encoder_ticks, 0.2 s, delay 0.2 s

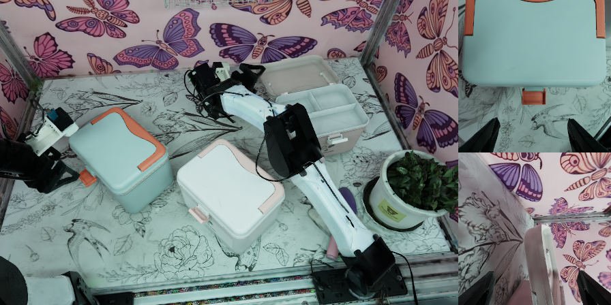R joints 31 157 137 -37 79 -25, 575 -151 98, 59 -79 -18, 0 -22 98, 85. L joints 20 77 71 -73 27 66, 266 319 193, 32 -38 -87, -75 -66 1, 72. Camera -128 5 782, 55 -6 -83, -10 -99 0
2399,3840,3610,1625,2948,1759,85,2278,2922,2857,1219,2355,2795,72

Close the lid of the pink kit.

2348,3827,3640,1596,2970,1855,85,2384,2882,2671,1405,2581,2883,72
